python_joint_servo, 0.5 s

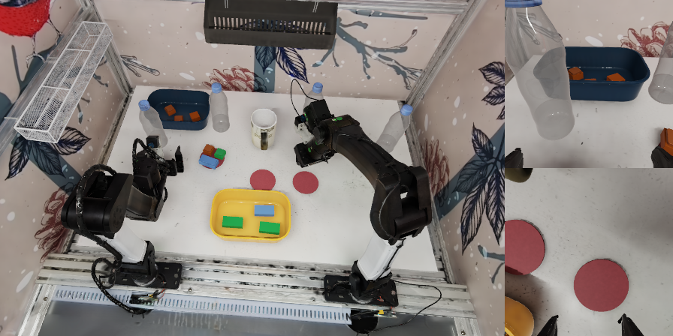R joints 24 100 82 -53 -4 -2, 360 -141 132, 25 17 -95, 44 -90 -4, 44. L joints -1 89 13 65 -6 0, 372 315 116, 97 9 -22, 9 -100 -2, 91. Camera -192 -7 946, 53 3 -85, 7 -100 1
right.servo_j([0.413, 1.747, 1.423, -0.928, -0.069, -0.040])
right.gripper.move(0.044)
left.servo_j([-0.021, 1.560, 0.228, 1.133, -0.107, 0.007])
left.gripper.move(0.091)

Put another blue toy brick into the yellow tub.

right.servo_j([0.258, 1.878, 1.599, -0.960, -0.048, 0.105])
right.gripper.move(0.045)
